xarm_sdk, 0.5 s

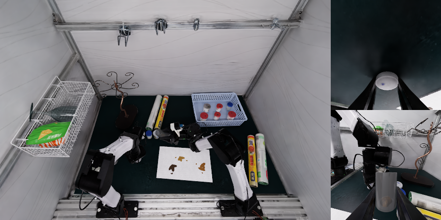R 341 85 140, -7 99 10, 100 6 6, 36. L 254 232 13, 0 0 -100, 56 -83 0, 43. Camera -83 62 905, 62 0 -78, -1 -100 -1
right.set_servo_cartesian([341.5, 85.5, 140.3, 32.1, -83.3, -118.5])
right.set_gripper_position(331)
left.set_servo_cartesian([254.1, 232.4, 13.2, 179.8, -0.1, 34.2])
left.set_gripper_position(392)

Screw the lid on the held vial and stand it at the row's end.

right.set_servo_cartesian([341.8, 85.5, 140.4, 32.6, -83.3, -119.1])
right.set_gripper_position(211)
left.set_servo_cartesian([255.2, 232.1, 143.0, 169.6, 15.6, 58.7])
left.set_gripper_position(333)
